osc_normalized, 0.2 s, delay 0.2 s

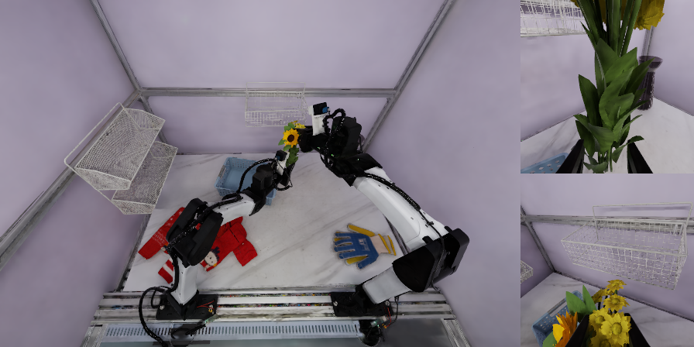R 477 -93 387, 86 48 -19, 47 -88 -10, 28. L 465 -73 227, 77 -64 -4, -64 -77 1, 35. Camera -55 57 795, 63 -1 -77, -2 -100 1

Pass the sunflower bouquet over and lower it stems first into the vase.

[-0.001, -0.001, 0.003, 0.000, 0.000, 0.000, 0.58, 0.005, 0.002, -0.008, -0.002, 0.006, 0.005, 0.37]
